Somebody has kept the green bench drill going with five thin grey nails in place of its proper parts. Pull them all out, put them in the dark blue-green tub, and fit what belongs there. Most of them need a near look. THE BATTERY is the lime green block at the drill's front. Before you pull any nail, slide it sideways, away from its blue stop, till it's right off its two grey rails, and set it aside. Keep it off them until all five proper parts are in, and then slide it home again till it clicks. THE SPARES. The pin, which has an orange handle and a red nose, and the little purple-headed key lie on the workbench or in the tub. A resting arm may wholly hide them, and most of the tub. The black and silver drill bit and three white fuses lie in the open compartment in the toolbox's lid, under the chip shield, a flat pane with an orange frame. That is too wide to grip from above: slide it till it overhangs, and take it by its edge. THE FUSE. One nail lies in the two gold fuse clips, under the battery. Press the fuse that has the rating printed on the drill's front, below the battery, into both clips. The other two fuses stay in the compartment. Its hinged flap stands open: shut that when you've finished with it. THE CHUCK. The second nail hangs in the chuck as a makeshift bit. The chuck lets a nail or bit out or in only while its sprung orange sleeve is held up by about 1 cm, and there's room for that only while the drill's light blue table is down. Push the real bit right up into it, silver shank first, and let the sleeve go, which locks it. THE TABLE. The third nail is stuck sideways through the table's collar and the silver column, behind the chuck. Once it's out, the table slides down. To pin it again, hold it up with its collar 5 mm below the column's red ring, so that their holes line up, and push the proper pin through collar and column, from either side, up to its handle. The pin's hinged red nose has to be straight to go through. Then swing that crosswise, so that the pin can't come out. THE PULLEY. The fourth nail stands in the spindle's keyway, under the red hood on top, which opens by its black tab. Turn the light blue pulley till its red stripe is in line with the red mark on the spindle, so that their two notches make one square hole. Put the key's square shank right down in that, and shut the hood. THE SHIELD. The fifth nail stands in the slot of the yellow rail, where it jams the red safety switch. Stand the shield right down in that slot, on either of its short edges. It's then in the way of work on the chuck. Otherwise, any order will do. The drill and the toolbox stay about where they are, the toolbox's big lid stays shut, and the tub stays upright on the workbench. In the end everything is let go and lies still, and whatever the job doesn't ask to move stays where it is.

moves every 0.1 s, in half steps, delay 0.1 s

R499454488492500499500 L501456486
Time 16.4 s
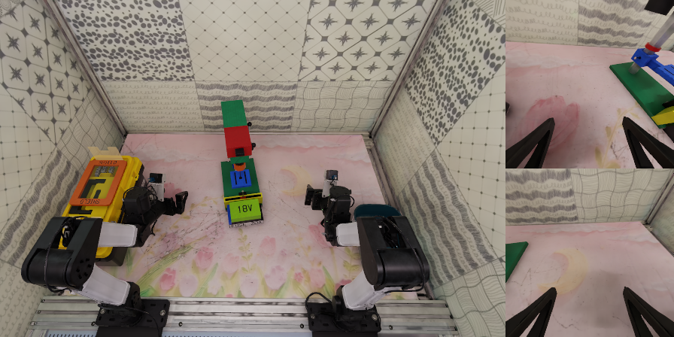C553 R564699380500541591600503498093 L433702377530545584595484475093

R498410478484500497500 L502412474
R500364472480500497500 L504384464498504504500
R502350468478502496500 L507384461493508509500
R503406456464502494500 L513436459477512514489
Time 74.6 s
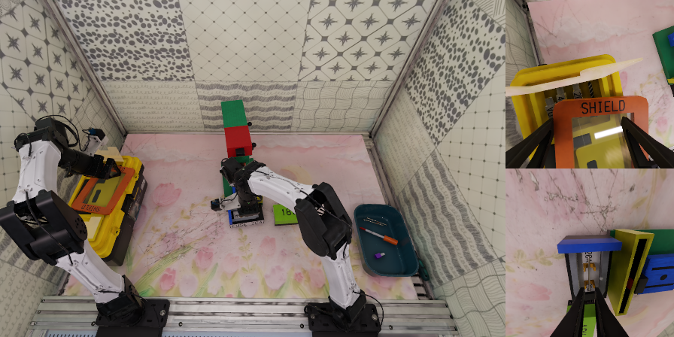C553 R498704359494599513485487598015 L383672378520591536597488477089

hold
hold
hold
hold
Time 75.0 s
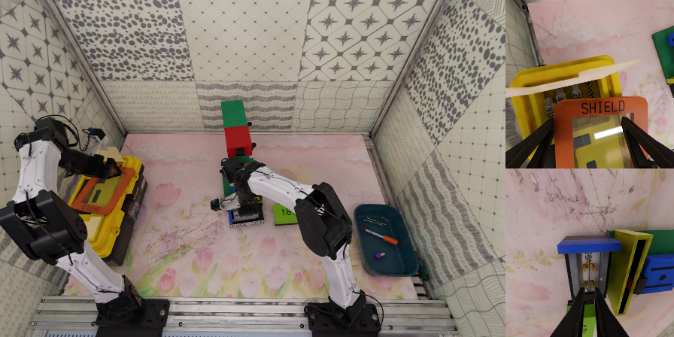C553 R498704359494599513485486598015 L383672378520591536596488476089

R498514500 L502500494
R498528500 L507500485
R498528500 L507500485
R502536496 L511502479
R506540494 L514502473
R509542491 L516502467
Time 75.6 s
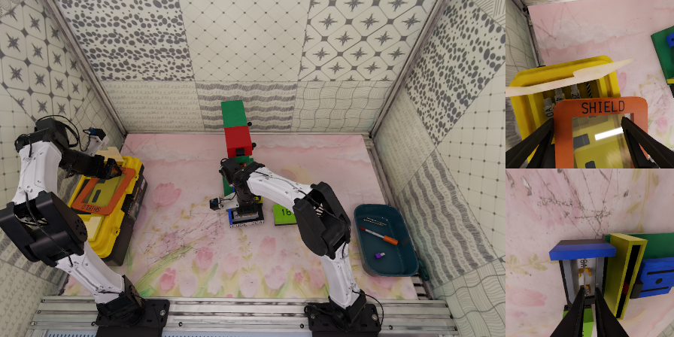C553 R496706361492599515485484598015 L384672377520590538596489476089

R510540493 L516502465
R510534493 L512504467
R510532495 L510506467
R512532493 L510508465494498500500
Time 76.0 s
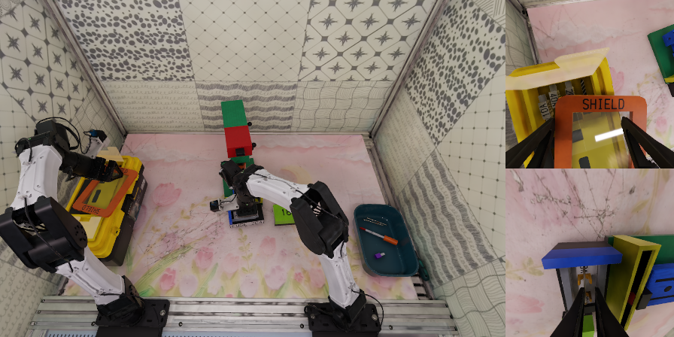C553 R496709361493599514485485598015 L386671375520590539596489475089

R512536493 L511508463494496500500
R512536493 L510508467494496500500
R512536493 L506508474492496501500
R512536493 L502508478492498501500
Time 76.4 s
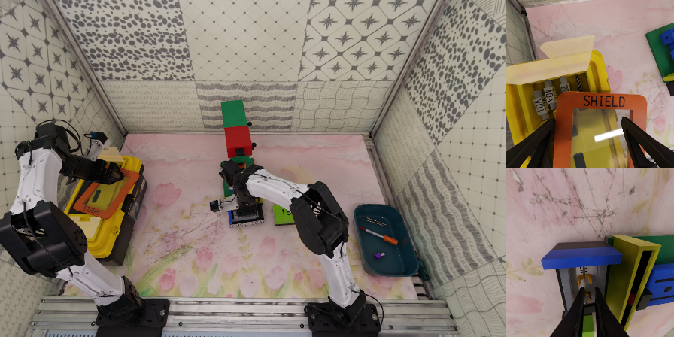C553 R496709361493599514485485598015 L387671373520589540596489475089

R512534493 L501510480492498501500
R512534493 L501510480492496501500
R512534493 L501510480492498501500
R512534493496502496485 L501510480492498501500
R512536493496502496485 L499508482494498500500
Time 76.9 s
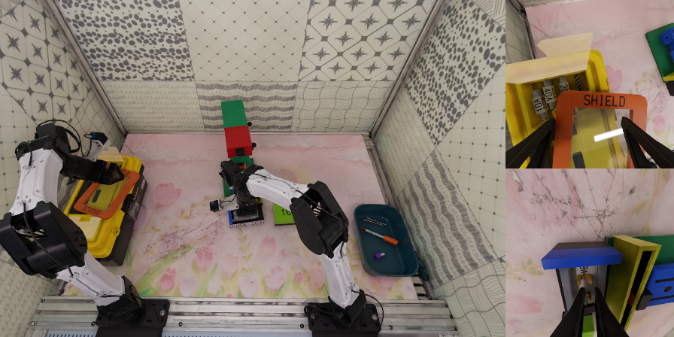C553 R496709361492599515485484598004 L387671373520590540596489475089

R512532493 L499508484494498500500
R510518493 L497506488
R508508495 L498504494
R506508496 L498502496
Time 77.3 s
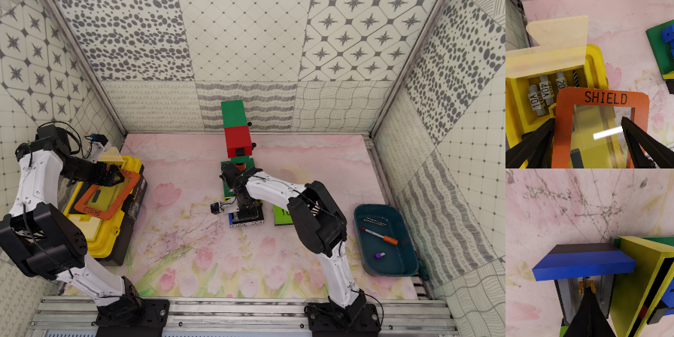C553 R496712360493599514485485598000 L388672371520590538596489476089

R506508496 L496502498
R506508494
R506508494
R506508494
R506508496
R506508494
R506508494
R506508494
R506508496
R506508496
R506508494
R506508494
R504508494
R502492496502500500500 L494480502
R498476498504500504500 L488460503
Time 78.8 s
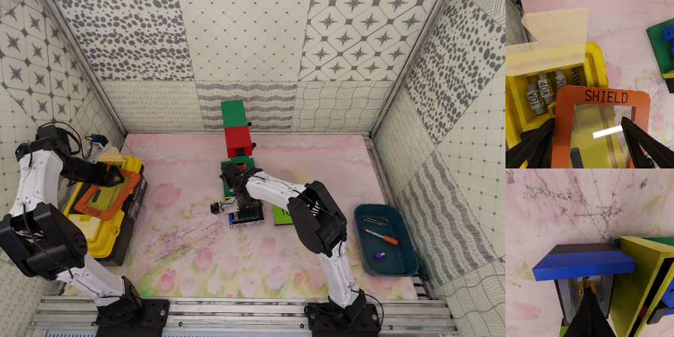C553 R496712360493599514485485598000 L388672371520591537596489476089

R498476500 L488462505
R500476500 L489478509
R502474496504500502516 L506500528498504506500
R505472492504500502516 L519504549495508510500
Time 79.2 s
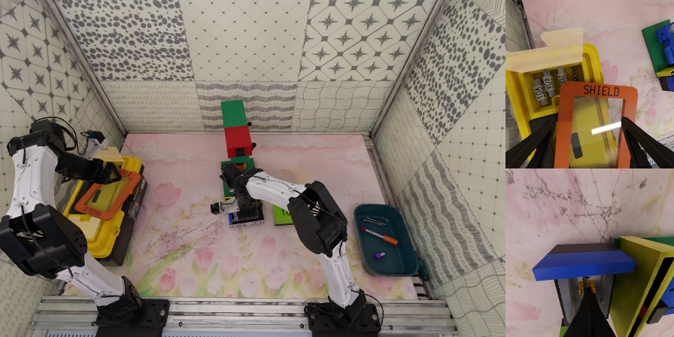C553 R496712361493599515485484598004 L388667369521592534596487477090

R505472492504500502512 L526502564493510519493
R505472490502500502506 L533500566491510521493
R505472490500500502506 L528500560490506523492
R505474490500500500506 L524502556488504523495
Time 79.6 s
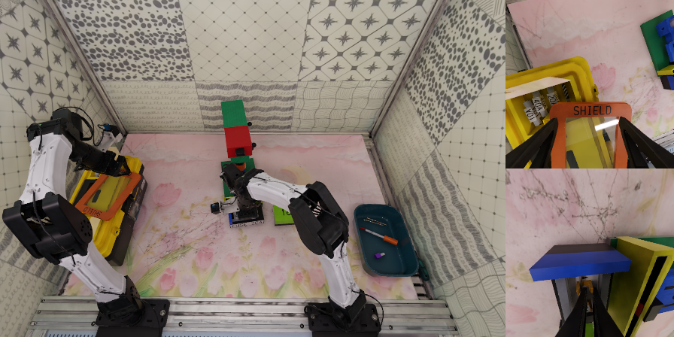C553 R496712361492598517485482597009 L395667378518595527594491468082

R505474490500500500506 L513514543489500521500
R505474490500500500506 L506524530493498517500
R505478492498500500506 L493534515497496512500
R505482492498500498506 L487536513501496508500
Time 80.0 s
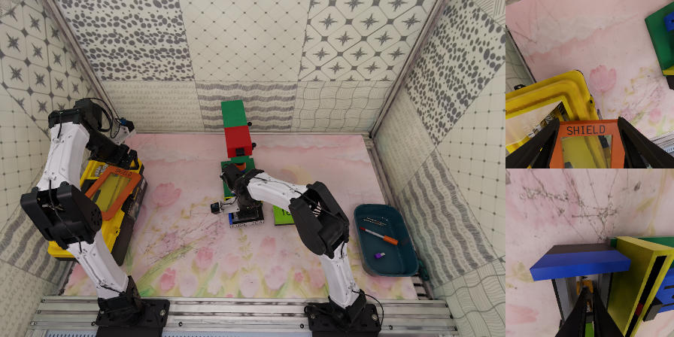C553 R496712361491598517485482597010 L399670382512597521594495466079

R505484492498500498506 L485530515503496508500
R505484492498500498506 L487512521507496508500
R505486492498500498505 L489504519507496508500
R505486492498500498505 L489502517507496508500
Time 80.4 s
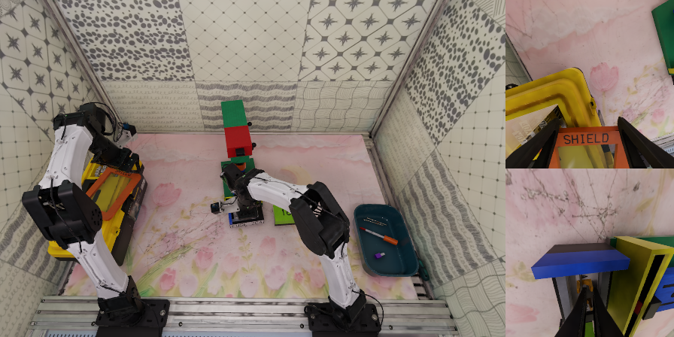C553 R496712361491598517485482597010 L399673382512597519594495466079

R505484492498500498505 L489502509506496506500
R505486492498500498506 L490504501506496506500
R503490492498500498505 L491500491506498506500
L493494478504498506500
R489506511 L493492478
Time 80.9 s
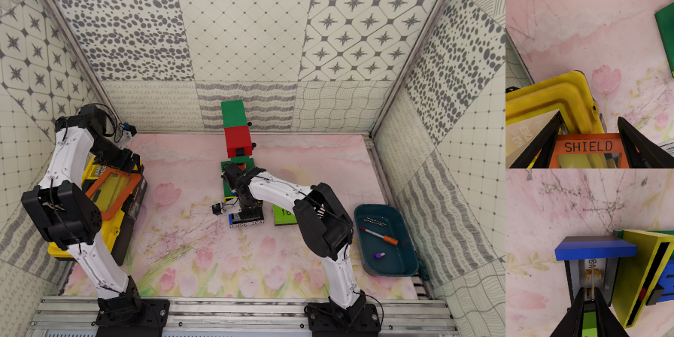C553 R499709358494599514484485598016 L398675383511597523594497467079

R487506515504502506500 L492492472
R487506515504502506500 L492494468
R487506513 L492494466
R489506511 L491496463
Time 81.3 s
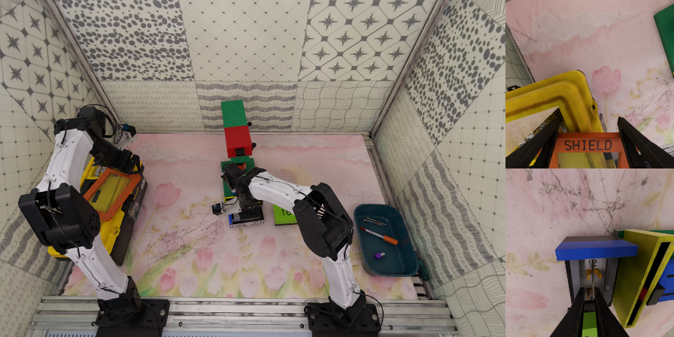C553 R498709358494599515485484598016 L399674382511596525594498467079

R493506509 L491498461
R494506506 L489498459494498502500
R498506502 L489500463494498502500
R500506502 L490500467492498503500
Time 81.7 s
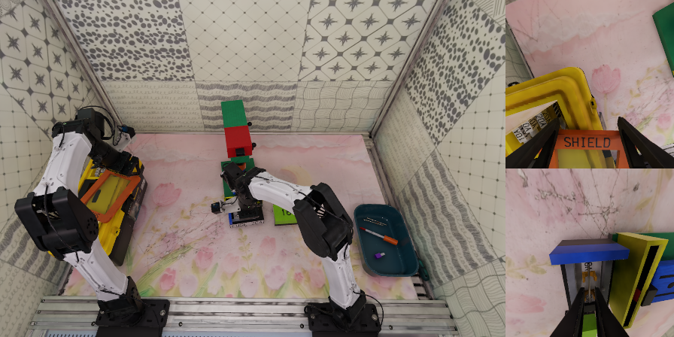C553 R497709359492598516485483597016 L398673380510596526594499467079

R500504500 L490502471492498503500
L492502470492498503500
L492502470492498503500
L490502473492498503500
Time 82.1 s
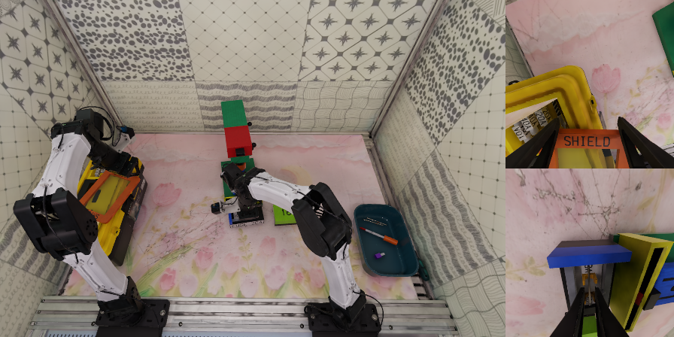C553 R497710359492598516485483597016 L398673380510596527594499467079

L492502474490500503500
L495504478492500501500
L495504482492500501500
L497504482492500501500
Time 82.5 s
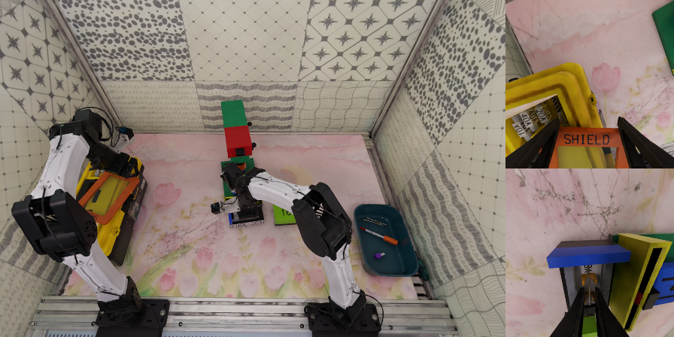C553 R497710360492598516485483597016 L398673379510596526594499467079

L497504482492500503500
L497504482492500503500
L497504484492500501500
L497504486494498500500
L497504490494498500500
L497506492
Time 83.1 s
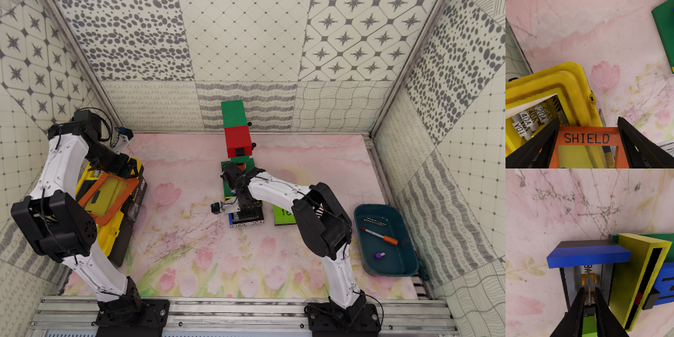C553 R497710360492598516485483597016 L398673378510596525594499466079

L498506494
L498506494
L498506494
L498506494
L498506494
L498506494
L498506494
L498506494
L498506494
L498506494
R502506502498500498500 L504502494499510510500
R502510504 L507500491503524518500
R504514504498500496500 L511502483503532518500
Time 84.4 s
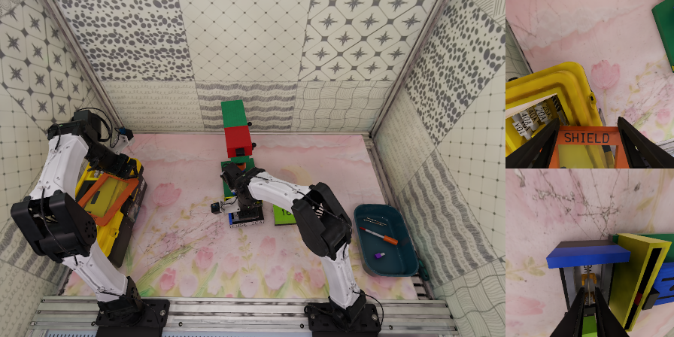C553 R497710360492598516485483597016 L398673376509596525594500465079

R504516500 L515502485503534514500
R502512500 L518502499507532510500
R502510502498500498500 L521504513508528505500
R504510502 L523504514510526503500
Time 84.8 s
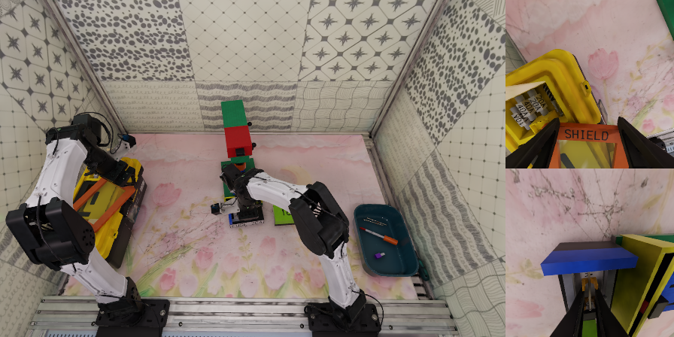C553 R497712360493599514485485598016 L398672370507598521589504454079

R504510502 L523502514510526501500
R502510500 L527504516510524501500
R502510500 L526504522510520499500
R502510500 L524504526512516499500
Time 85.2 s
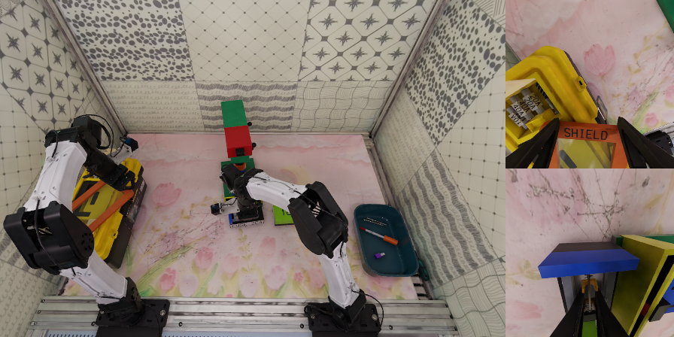C553 R497712360494599514485485598016 L399672367507598520585505448079

R504510498 L520504531512512499500
R502510498 L520504531512512497500
R504510498 L518504533512510497500
R504510500 L518504535512510497500
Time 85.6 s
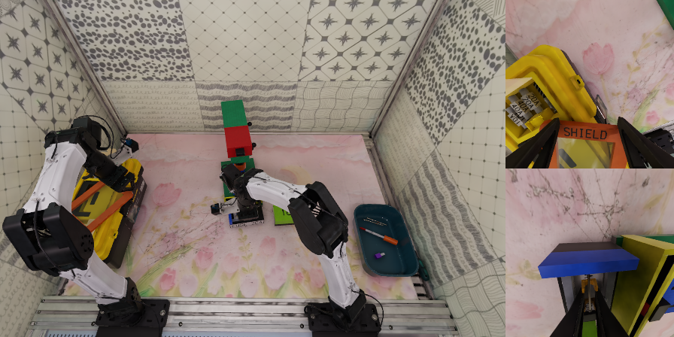C553 R497712360494599514485485598016 L399672367507598520584505446079

R504510500 L516504533512508497500
R502510498498500498484 L512500533512504497500
R502510498498500498484 L504496534512502499500
R502508498 L500494532512500499500
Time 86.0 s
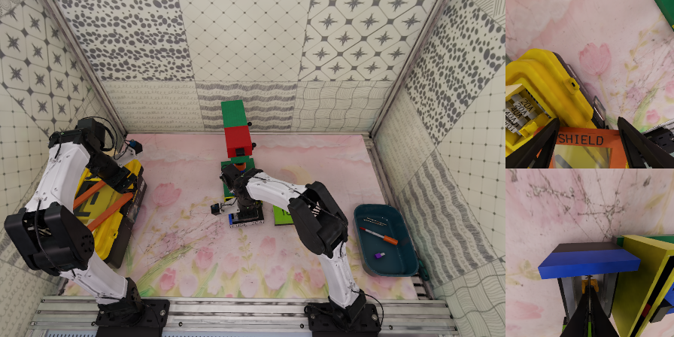C553 R497712360494599514485485598002 L401674367508598518582504443079

R502508500 L500492530512500499500
R502508500 L500490528512500499500
R502506500 L500488524512500499500
R502506500 L501488520510500499500
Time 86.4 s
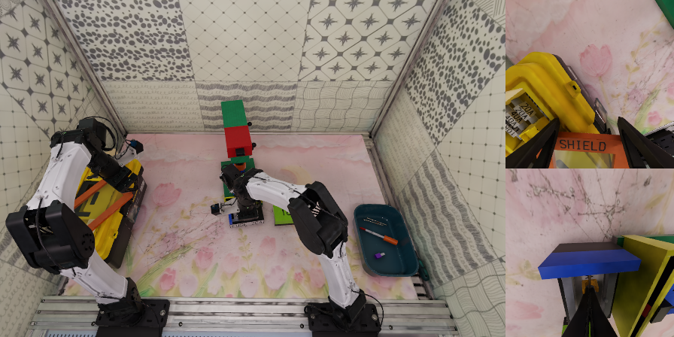C553 R497712360494599514485485598002 L401674369508598520582505443079

R502506500 L501488514508500499500
R502506500 L503490508
R502506500 L502492504
R502506500 L502496502
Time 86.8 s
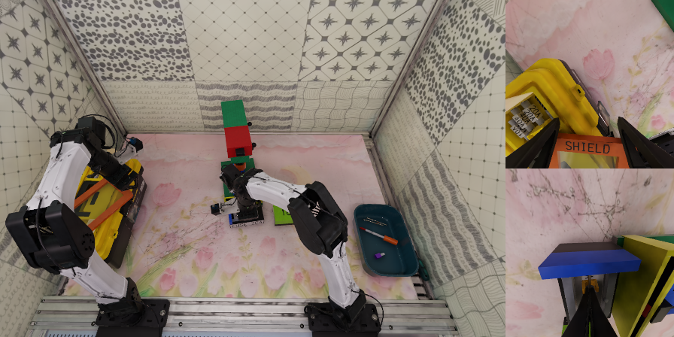C553 R497712360494599514485485598002 L401674371508597523582507443079

R502506500 L502496500
R502506500 L502496498
R502506500
R502506500
R502506500
R502506500
R502506500
R502506500
R500494498 L494498494498500496500
R500482498 L485498491496500494500
R500470496 L481498489495500492500
R500456496 L479502485493502492500
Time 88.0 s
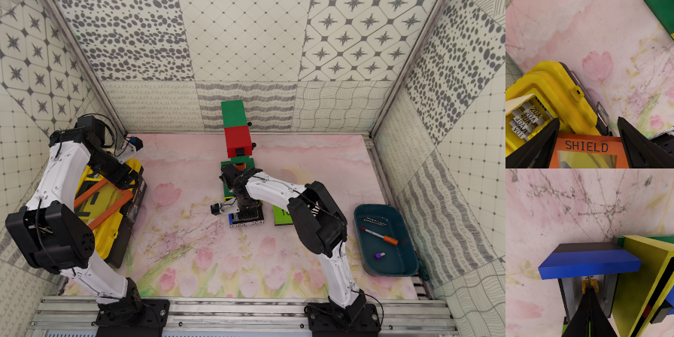C553 R497712360494599513485486598002 L401672371510597524582506443079

R499444484 L479510483489504491500
R500432476 L481512485489506491500
R504424466 L485514489489504493500
R503410460506500504499 L491514491492504495500
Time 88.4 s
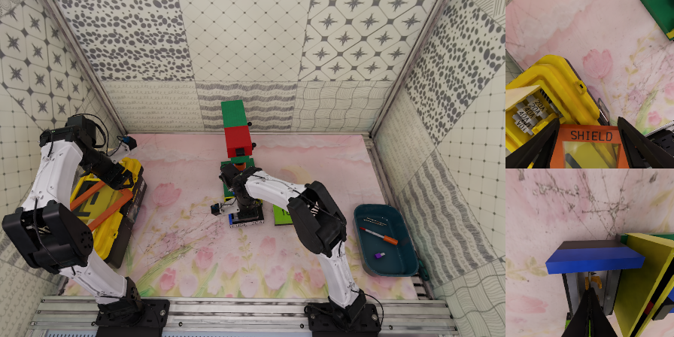C553 R497711359496599512485488598002 L398671369513597522582502442079

R505414462 L497514484492506497500
R508430467 L496512476494506496500
R539450483504504502499 L496512472494506498500
R570456491504510502499 L496512468494506498500
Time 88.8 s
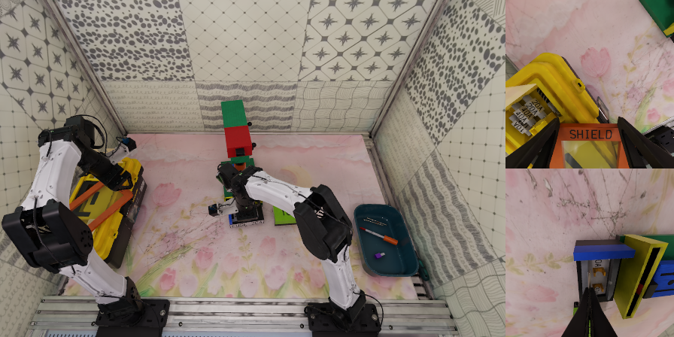C553 R497706354496599511484488598002 L398672368515597521580501440079

R588452496508512503499 L498508466496506498500
R567442509513510507499 L496508468494504500500
R563442512515508509499 L494508464492504501500
R565450510515508507499 L493510460492504501500
